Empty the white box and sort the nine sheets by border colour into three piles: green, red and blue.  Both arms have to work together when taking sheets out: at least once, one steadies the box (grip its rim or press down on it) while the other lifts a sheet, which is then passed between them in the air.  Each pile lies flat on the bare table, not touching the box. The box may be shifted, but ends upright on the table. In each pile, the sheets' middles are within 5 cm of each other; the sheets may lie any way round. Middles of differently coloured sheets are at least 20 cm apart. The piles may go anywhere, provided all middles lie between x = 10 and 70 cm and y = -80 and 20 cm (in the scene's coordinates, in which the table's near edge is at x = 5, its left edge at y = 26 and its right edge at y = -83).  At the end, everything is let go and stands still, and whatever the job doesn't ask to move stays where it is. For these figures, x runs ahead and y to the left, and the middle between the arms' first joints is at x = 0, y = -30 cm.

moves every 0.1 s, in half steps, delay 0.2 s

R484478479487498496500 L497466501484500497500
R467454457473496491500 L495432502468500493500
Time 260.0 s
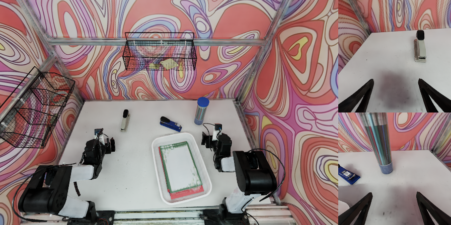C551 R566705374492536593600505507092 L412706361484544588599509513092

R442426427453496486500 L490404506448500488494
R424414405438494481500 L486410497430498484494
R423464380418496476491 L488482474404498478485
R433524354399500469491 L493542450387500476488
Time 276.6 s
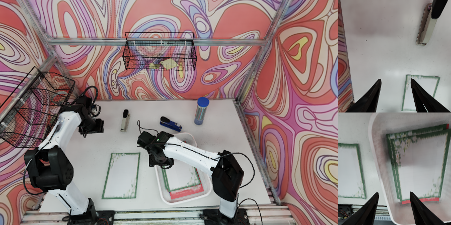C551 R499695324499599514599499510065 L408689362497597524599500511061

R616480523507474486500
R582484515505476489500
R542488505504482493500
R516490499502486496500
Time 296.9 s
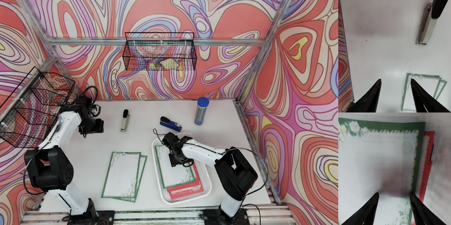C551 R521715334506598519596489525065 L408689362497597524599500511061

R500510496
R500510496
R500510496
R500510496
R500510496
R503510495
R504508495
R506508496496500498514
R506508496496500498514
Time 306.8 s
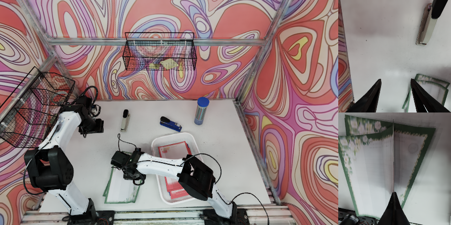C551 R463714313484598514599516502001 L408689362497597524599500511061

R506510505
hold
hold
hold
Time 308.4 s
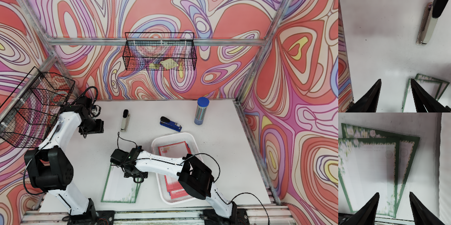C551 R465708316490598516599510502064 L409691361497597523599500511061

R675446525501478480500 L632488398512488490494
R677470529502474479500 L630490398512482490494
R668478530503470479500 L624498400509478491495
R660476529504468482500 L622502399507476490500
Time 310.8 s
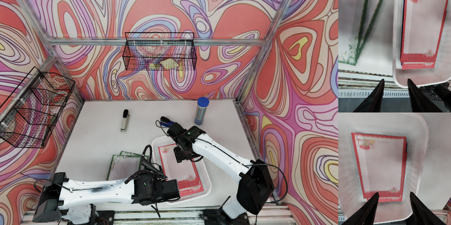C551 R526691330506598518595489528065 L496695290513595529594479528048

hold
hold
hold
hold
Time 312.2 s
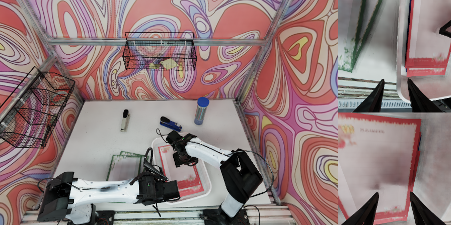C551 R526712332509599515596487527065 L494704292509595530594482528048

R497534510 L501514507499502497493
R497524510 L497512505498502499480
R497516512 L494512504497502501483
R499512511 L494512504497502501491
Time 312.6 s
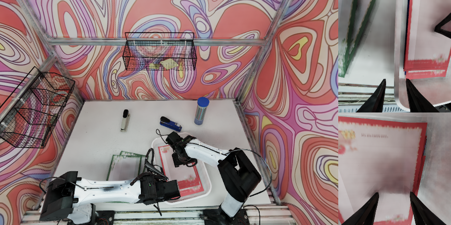C551 R525715333507598517596488526065 L496706293511595531594480528038

R501512507 L492512503
R502512505 L493510501
R502512505 L496506498
R503512504 L502502496498500499484
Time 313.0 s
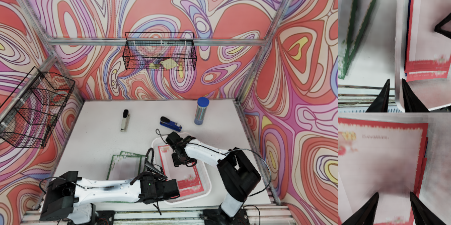C551 R525716334506598518596489526065 L495707294511595531594480527026

R503510504 L503500499498500499484
R504510502 L501500498500500500492
R504510500 L496500498
R504510500 L496500498
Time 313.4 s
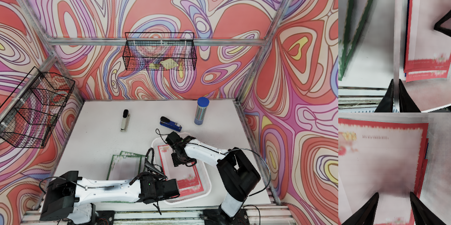C551 R524716335506598519596489526065 L496708294512595530594479527010

R504508500 L496500498
R507508499 L496500498499500502491
R507508499 L496500498499500502491
R505508498 L496500498499498502492
R505508498 L496500498499498502492
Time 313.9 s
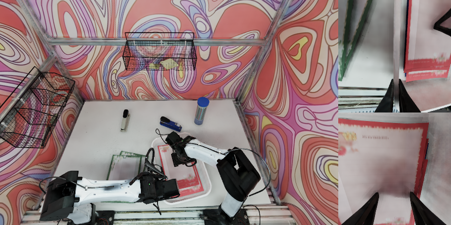C551 R524716335506598519596489526065 L496708294512595530594479526009

R507508499 L496500498500498500492
R507508499
R505508498
R505508498
R507508499
R507508499
R505508498
R505508498
R507508499
R507508499
R505508498
R505508498
R505508498
R507508499
R505508498
R505510498
R504510495496500498514
R504510495496500498514
R496512489494500504517
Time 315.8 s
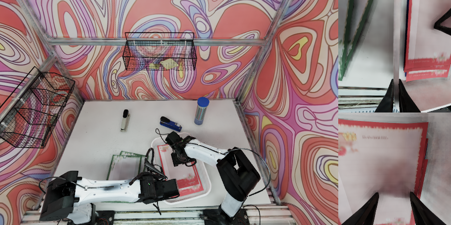C551 R524716335505598520596489526068 L496708294512595530594479527009

R489514486491500509510
R483516480489500514506
R478518476487500518500
R483516476486498515500
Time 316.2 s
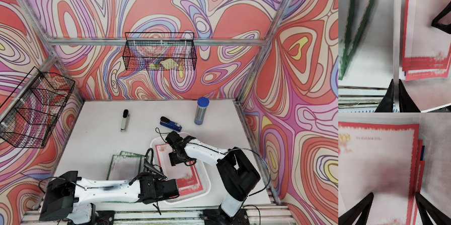C551 R523716336503598521596491525087 L495708294512595530594479528009

R489514477487498514500
R498514481488498510488
R504514482490498506488
R507506481495498487493
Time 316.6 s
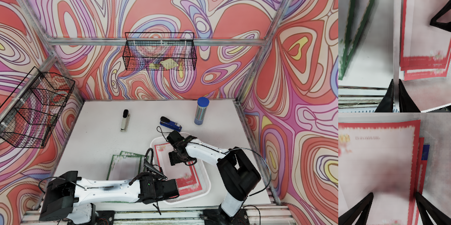C551 R522717336498598519597498524085 L495708294512595530594479528009

R508502479501496467500
R509496482506498452495
R510494485507498444495
R516496481506502443492
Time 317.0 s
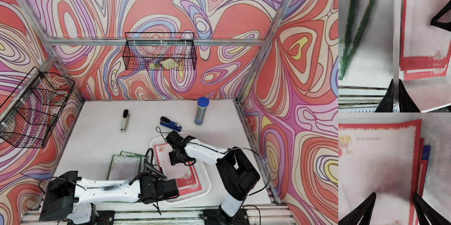C551 R521716336502598520597493524076 L495708294512595530594479528009

R520498481505504444494
R522502482502504454491
R524504483501504465493
R526512484494504490490
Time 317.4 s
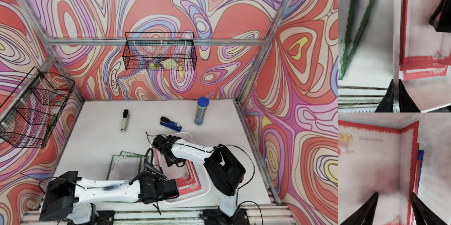C551 R518714336524593527592469525066 L495708294512595530594479528009

R527518482487504509493
R524522483479504530490
R520524481473500547494
R508526479472496553491
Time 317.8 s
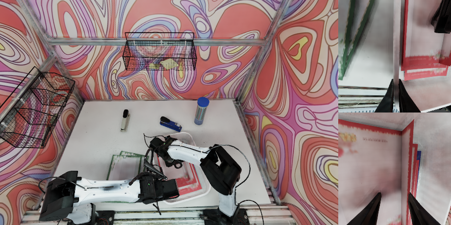C551 R518714336527592530591466523054 L495708294512595530594479528009

R494524475474492554493
R486518473478490540491
R486514473481490526494
R498510477485490513492
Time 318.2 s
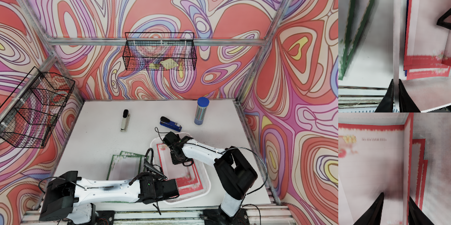C551 R522716337504597523597491521043 L495708294512595530594479528009

R511508478487490505493
R515506478488492501477
R513504478490492502479
R510504474488492501474
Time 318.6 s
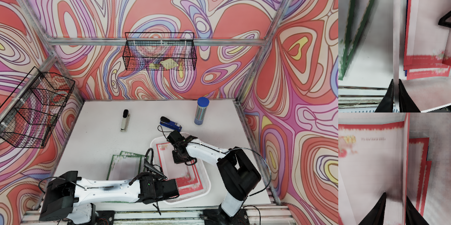C551 R522717337498598520598497522030 L495708294512595530594479528009

R506508474489492499483
R504498473487492498490
R505488471486494497500
R501436480489494504500
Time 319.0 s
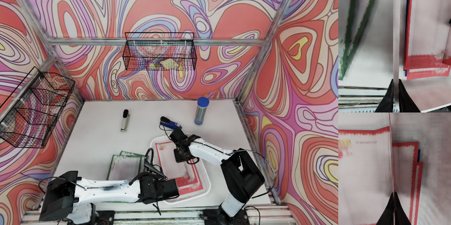C551 R524715338497598520597498522002 L495708294512595530594479527009

R500396482491496509500
R499352488491496522500
R499322493493496537500
R505310489492496545500
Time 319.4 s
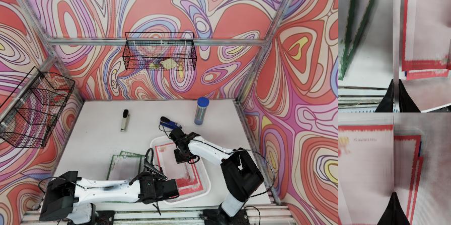C551 R524710336498599514597499524001 L495708294512595530594479527009

R506314478486492547500
R502334468483490543500
R500348464484488541500
R496396458487488531500
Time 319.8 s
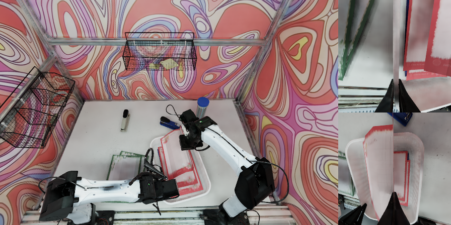C551 R526684340480597514596517520001 L495708294512595530594479527009

R494438457489488522500
R492470461491490514500
R492474471495492511500
R490472480499492511500
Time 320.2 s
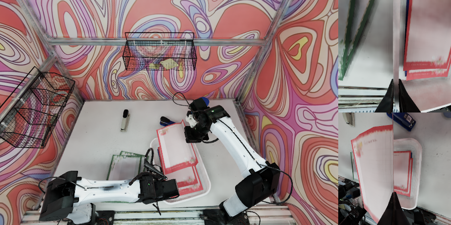C551 R527671339469595509594529520001 L495708294512595530594479527009

R490472484502494510500
R492474489505494509500
R495476493505496507500
R497480496506498505500
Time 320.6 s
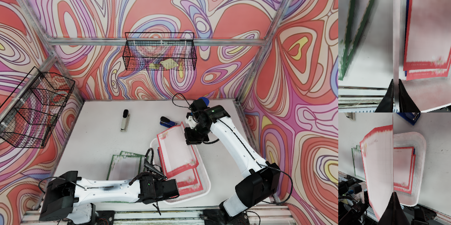C551 R527671337467594505593532521001 L495708294512595530594479527009

R499486497
R500494500
hold
R501504503
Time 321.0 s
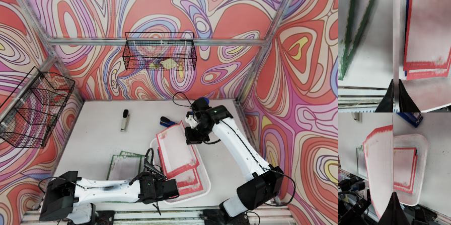C551 R526668336464593507591534523001 L495708294512595530594479527009

R501504503
R501504503
R501504503
R501504503
R499504502
R499504502
R501504503
R501504503
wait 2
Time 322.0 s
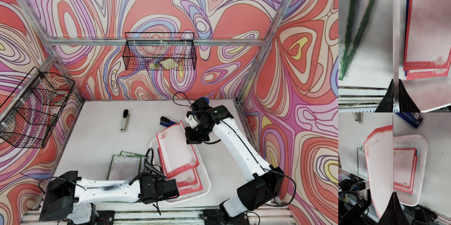C551 R526668336464593507591534523001 L495708294512595530594479527009

R500504500
hold
hold
hold
hold
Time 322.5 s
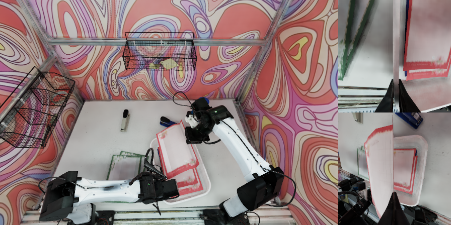C551 R526668336464593507591534523001 L495708294512595530594479527009

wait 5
R507492526499516502500 L500498500500500500514
R513482551498532504500 L501496498500500500506
R493472561499556506500 L500488496500500500526
R471464559503576508500 L506478496500500496519
